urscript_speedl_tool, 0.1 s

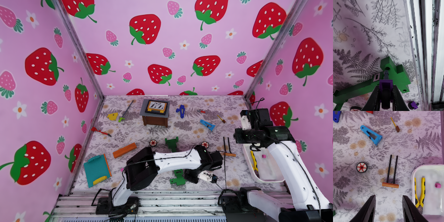R 353 664 386, -1 87 50, 100 0 1, 41. L 107 815 248, -14 99 6, -34 1 -94, 18. Camera 885, -1 77 64, 100 1 0

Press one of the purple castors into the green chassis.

speedl(in_tool([0.000, 0.000, 0.000, 0.00, 0.00, 0.00]), a=5) # right
rq_move(139) # right
speedl(in_tool([0.000, 0.000, 0.000, 0.00, 0.00, 0.00]), a=5) # left
rq_move(255) # left
